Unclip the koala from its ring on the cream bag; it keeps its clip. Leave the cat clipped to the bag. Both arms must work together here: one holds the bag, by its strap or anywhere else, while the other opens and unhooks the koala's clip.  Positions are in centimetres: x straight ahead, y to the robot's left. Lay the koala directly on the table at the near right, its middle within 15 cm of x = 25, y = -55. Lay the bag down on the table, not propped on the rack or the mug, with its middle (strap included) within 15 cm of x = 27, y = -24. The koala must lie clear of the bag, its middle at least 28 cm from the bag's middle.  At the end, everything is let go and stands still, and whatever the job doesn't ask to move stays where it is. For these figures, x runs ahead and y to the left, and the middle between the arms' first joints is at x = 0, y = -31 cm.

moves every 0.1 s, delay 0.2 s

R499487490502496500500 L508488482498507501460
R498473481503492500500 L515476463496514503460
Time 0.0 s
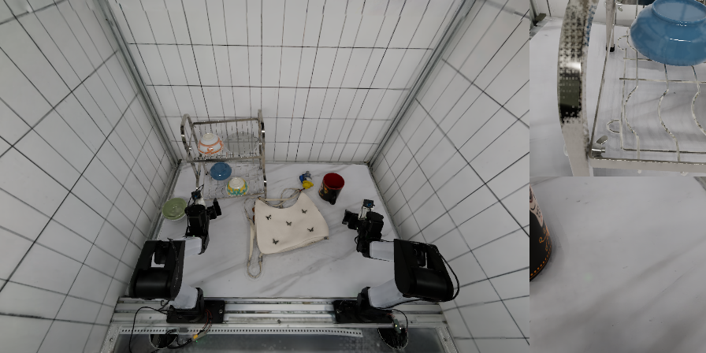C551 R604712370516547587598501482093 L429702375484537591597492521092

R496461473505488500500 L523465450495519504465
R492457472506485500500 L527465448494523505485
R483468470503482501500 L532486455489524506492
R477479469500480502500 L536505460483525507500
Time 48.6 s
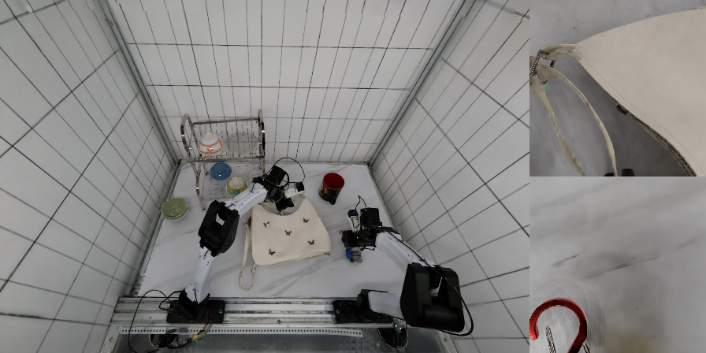C551 R589723340494595532599503510059 L529708373562578508523492403002

L496535487491500504498
L496536486491500504498
L495535485490500504498
L495534484490499504498
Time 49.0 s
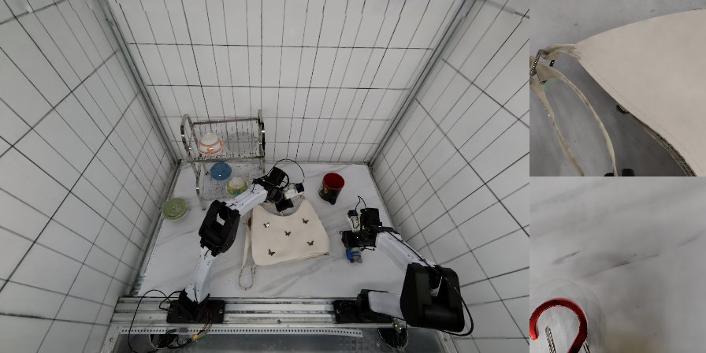C551 R589723339494595532599503510059 L529709374562578509522494403002

L494532484489499505498
L495529484490499504498
L495527485490499504498
L495525485490499504498
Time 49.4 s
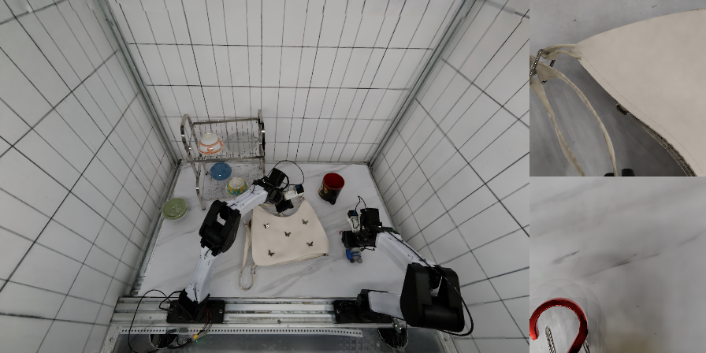C551 R589723339494595532599503510059 L529711374562578509522494403002

L497518488492499503498
L498512491494500502498
L499510492495500501498
L500508493496500501498
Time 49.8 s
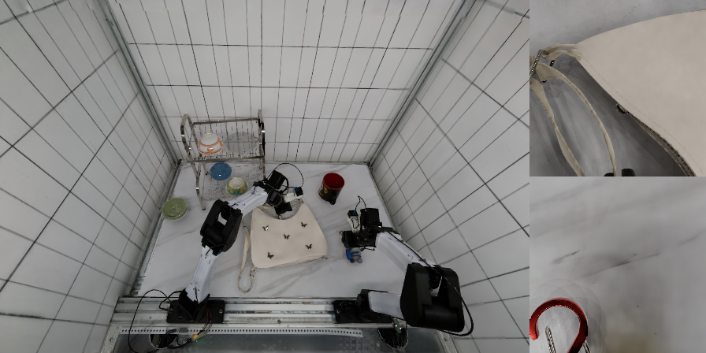C551 R589723339494595532599503510059 L528715372559580506523490403002

L500505494497500500498
L501504496
L501503497
L502501498
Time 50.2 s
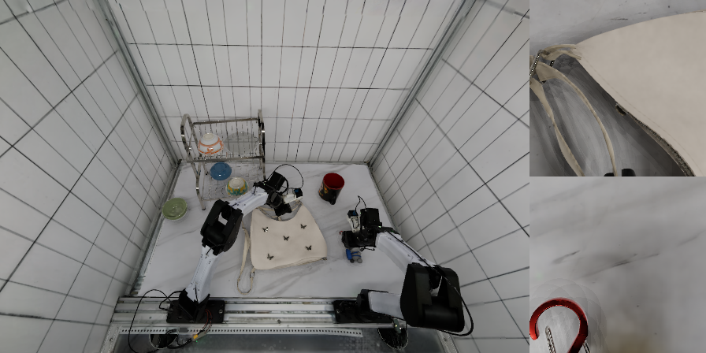C551 R589723339494595532599503510059 L527717371558581504524487404002

L502501498
L502501498
L501500498
hold
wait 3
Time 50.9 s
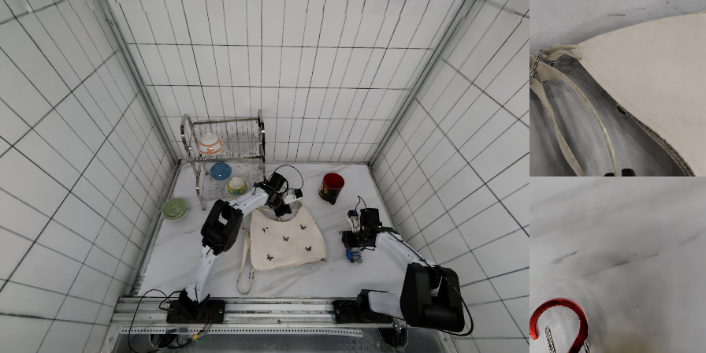C551 R589723339494595532599503510059 L527718370558581504524487404002

L502499500
L501498501
L498496505
L495495506503499502498
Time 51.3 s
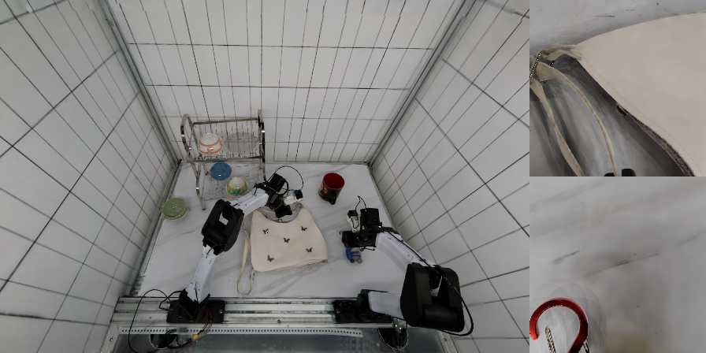C551 R589723339494595532599503510059 L528719369560580500523484404002

L494495507503499503498
L495495507503499503498
L495495506503499502498
L496495507503499502498
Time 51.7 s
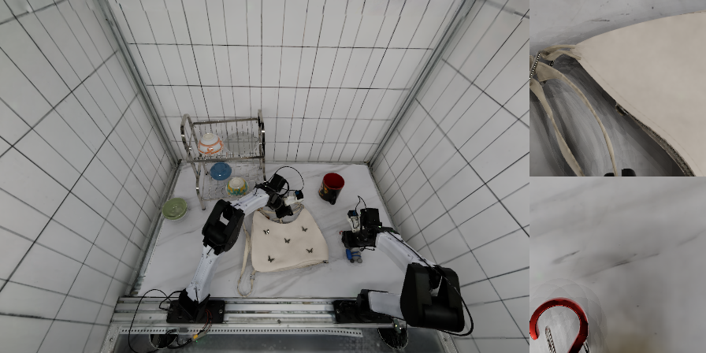C551 R589723339494595532599503510059 L529719368560580500522483404002

L497495506503499502498
L498495505
L499496503
L500496503
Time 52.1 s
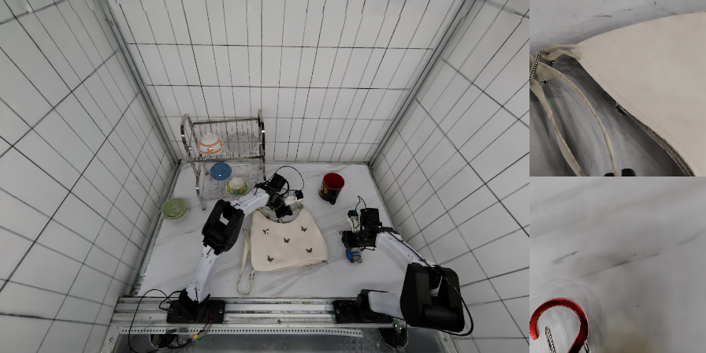C551 R589723339494595532599503510059 L528719369559581501522484404002

L501496502
L501496501
L501496501
L501496501
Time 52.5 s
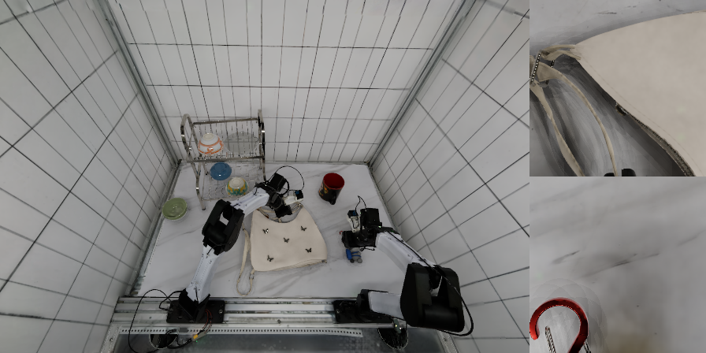C551 R589723339494595532599503510058 L528719369558582501523485404002

R500500500500500500530 L501496501501500499531
R500500500500500500530 L501496501501500499531
R500499500500500500517 L502496501501500498521
R500500500 L502496503
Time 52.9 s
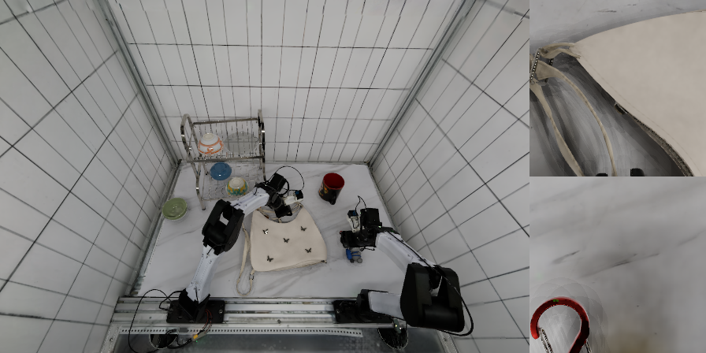C551 R589723339494595532599503510079 L527719369557582501523485404021

L503496503
L503496503
L502496502
L501497501
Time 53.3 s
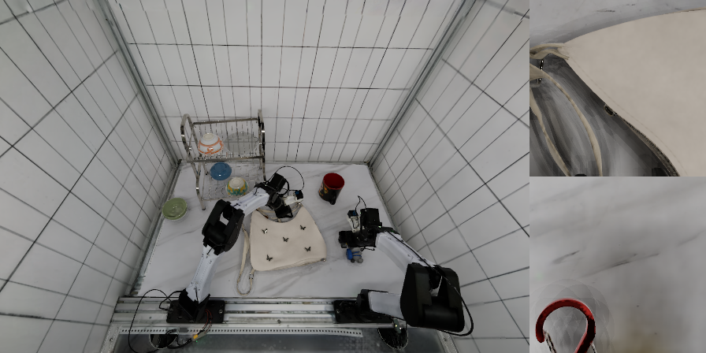C551 R589723339494595532599503510087 L528719369558582501523485404032

R501490498 L494488500
R501481497 L487480498
R501468496 L480471496
R502458498 L475467493
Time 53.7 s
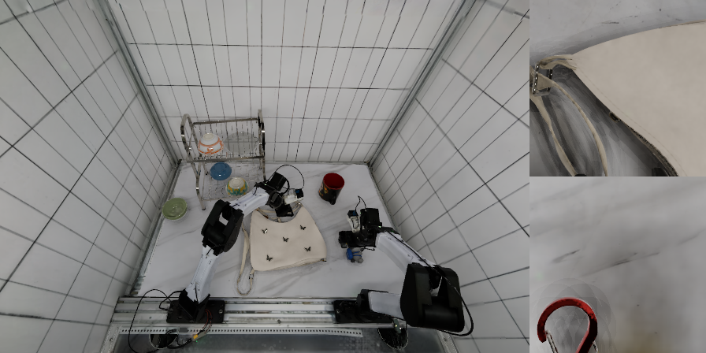C551 R589723339494595531599503510087 L528716370559581503523487404032

R502447499 L473462485497502502500
R502442496 L473458479496502502500
R501435495 L472451473496503502500
R501432493496499500500 L471445471496503502500
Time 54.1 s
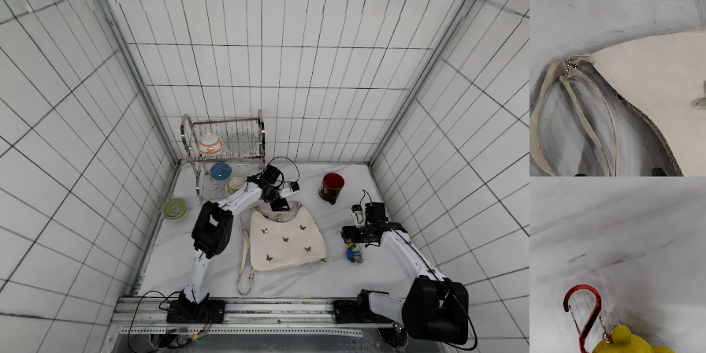C551 R590710340494594534600503509087 L521703370560580506525488404032

R501454489495499500500 L479462478496502502500
R500479485494499500500 L488482486496502502500
R500501482492499500500 L494503490495502503500
R500504486494499500500 L496512493494502503500
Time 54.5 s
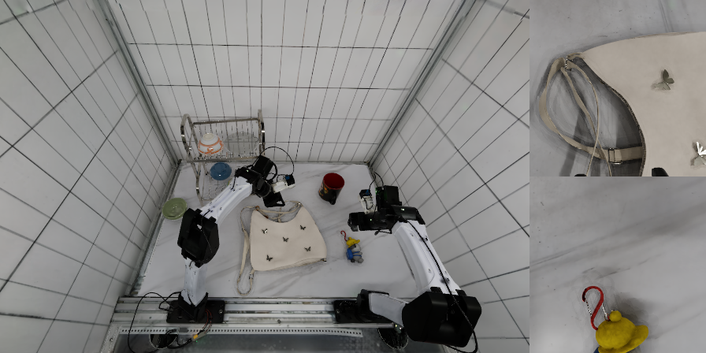C551 R590690343495593537600502509087 L515685365561579507524490404032

R500501492497499500500 L498512495495502502500
R501500495 L498511497496502502500
R501500496 L499510498497502502500
R501499498 L500509500
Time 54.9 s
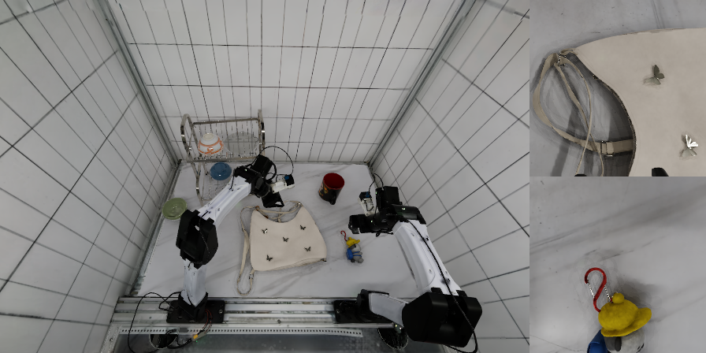C551 R590690340494595532600503510087 L513684363560580504524488404032

L500508501
L500504501
hold
hold
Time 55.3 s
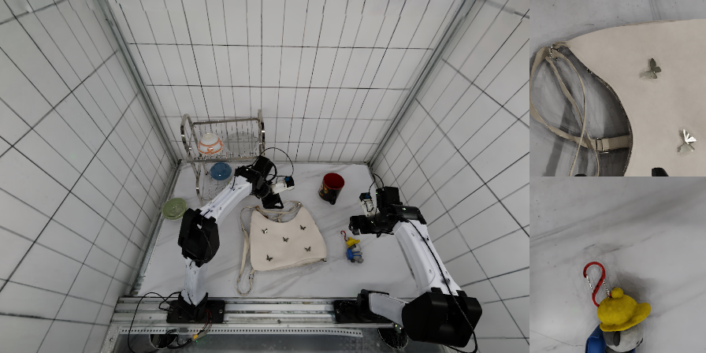C551 R590691339494595531599503510087 L513687362558581502522486404032

hold
hold
hold
hold
hold
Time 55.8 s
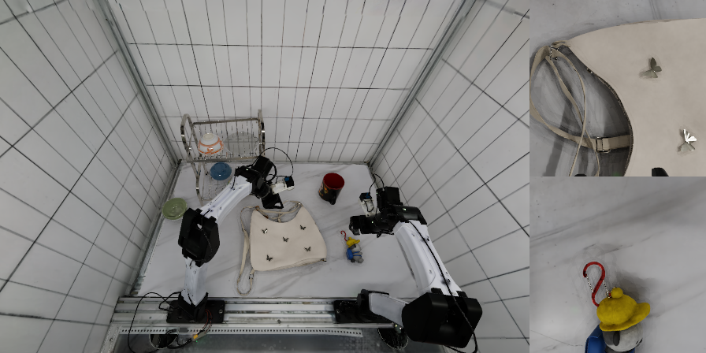C551 R590691339494595531599502510087 L513687362558581501522486404032

hold
hold
hold
hold
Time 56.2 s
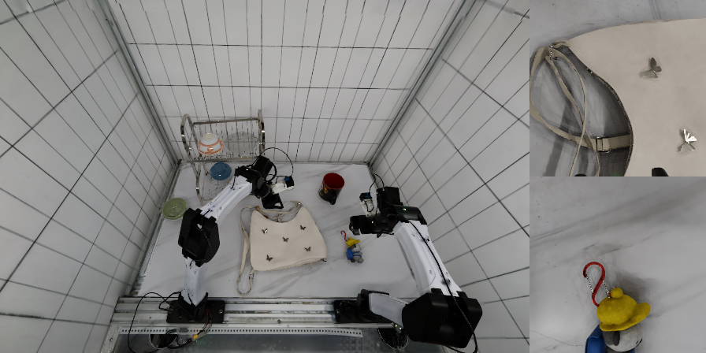C551 R590690339494595531599502510087 L513686362558581501522486404032

hold
hold
hold
hold
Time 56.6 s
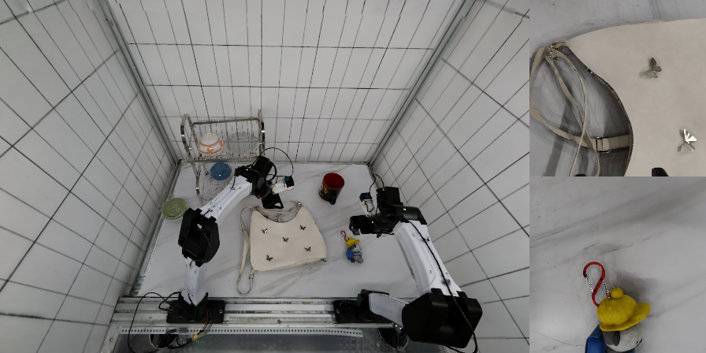C551 R590690339494595531599502510087 L513686362558581501522486404032

hold
hold
hold
hold
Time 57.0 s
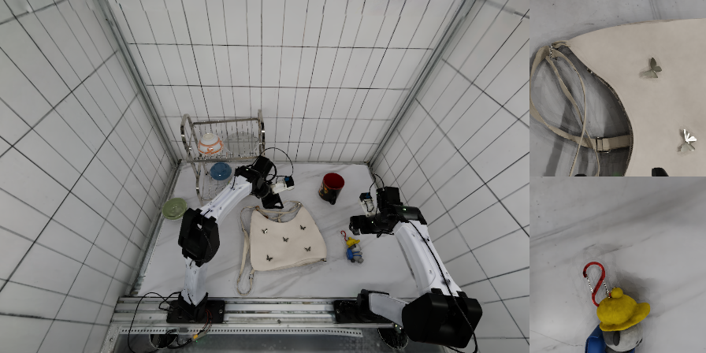C551 R590690339494595531599502510087 L513686362558581501522486404032

done
